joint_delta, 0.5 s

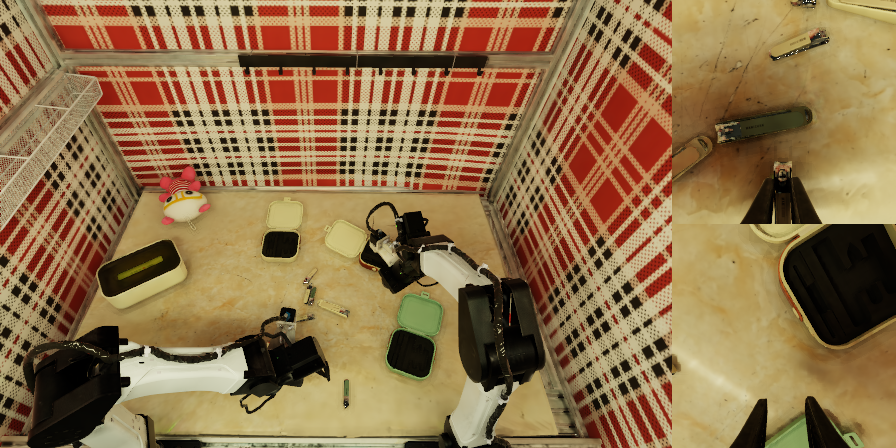R joints 11 103 69 -37 -9 -24, 385 -204 64, 29 21 -93, 58 -82 -1, 26. L joints -68 93 51 -33 -27 -58, 189 44 43, 49 -4 -87, -12 -99 -2, 10. Camera -121 -60 883, 64 0 -76, 0 -100 1

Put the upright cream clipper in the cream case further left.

R500500500500500500499 L718613707504558706490
